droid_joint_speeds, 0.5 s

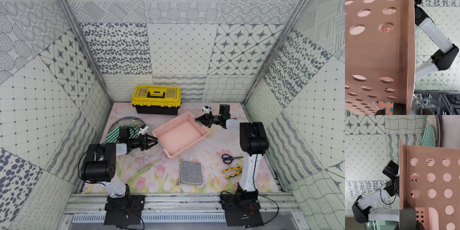R joints 2 124 77 11 -86 56, 441 -111 147, 0 100 -3, -1 -3 -100, 14. L joints 3 94 34 22 87 -50, 289 153 143, 9 -100 -2, 1 -2 100, 31. Camera -117 60 882, 63 -1 -77, -1 -100 1

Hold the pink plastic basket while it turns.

[0.00, 0.00, 0.00, 0.00, 0.00, 0.00, 1.00, -0.12, 0.07, 0.06, 0.03, 0.00, -0.02, 0.66]
